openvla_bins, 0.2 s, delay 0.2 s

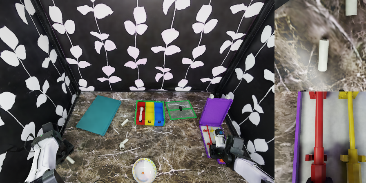R 437 326 794, 5 14 99, 100 4 -6, 14. L -370 338 714, -12 63 76, 52 -61 59, 35. Camera 836, -1 -70 -72

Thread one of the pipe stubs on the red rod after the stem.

128 130 130 128 127 128 0 128 128 128 128 128 128 99
